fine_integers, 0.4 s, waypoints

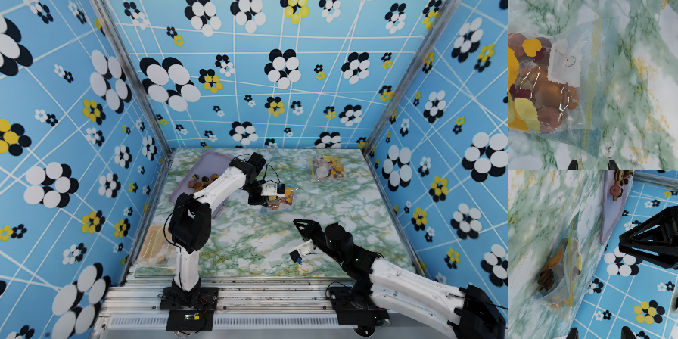R 222 -95 144, 72 59 -38, 14 41 90, 29. L 327 22 127, -4 -45 -89, -99 10 -1, 20. Camera -117 67 886, 63 0 -77, 0 -100 -1
22232,-9469,14447,7040,20899,12553,2852,32721,2211,12707,18489,-20494,4505,2002

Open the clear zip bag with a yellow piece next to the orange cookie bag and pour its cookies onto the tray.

22431,-9518,14876,7104,20586,12676,2789,31852,2221,12169,18072,-20420,4104,2120
